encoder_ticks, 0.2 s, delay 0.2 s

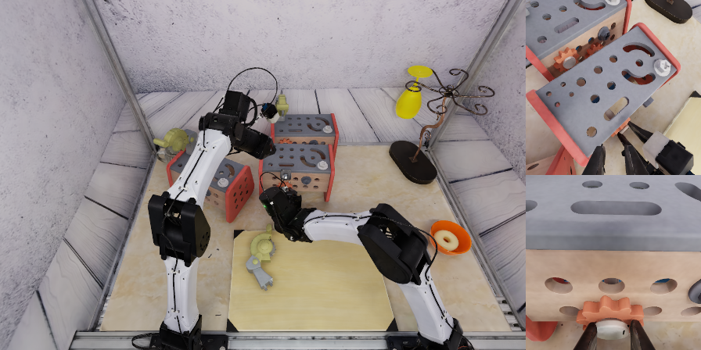R joints 51 129 85 7 47 30, 448 46 90, 92 -5 -40, -6 -100 -1, 26. L joints -15 120 124 -59 27 16, 482 94 251, 39 -58 -71, -69 -70 19, 14. Camera -125 94 848, 65 2 -76, 1 -100 -2
2633,3512,3012,2128,2582,2385,26,1880,3412,3458,1382,2354,2228,14

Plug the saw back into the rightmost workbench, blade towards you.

2673,3411,2843,2194,2578,2378,10,1922,3233,3198,1200,2303,1926,56
